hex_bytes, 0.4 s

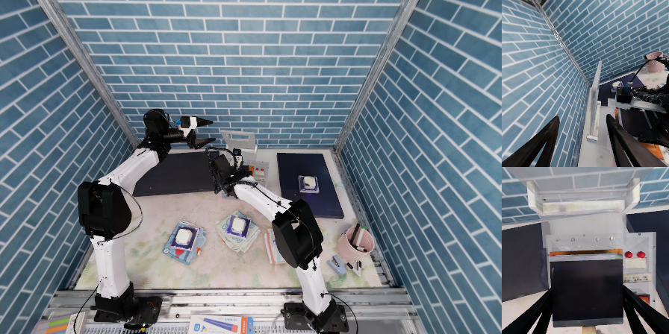R -52 654 503, 10 67 74, 99 0 -13, 87. L -148 471 569, 98 1 20, 17 48 -86, 66. Camera 800, 1 77 64, 100 -1 0

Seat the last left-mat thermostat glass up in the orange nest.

7F67F17F98008008008198008008008008008004B9
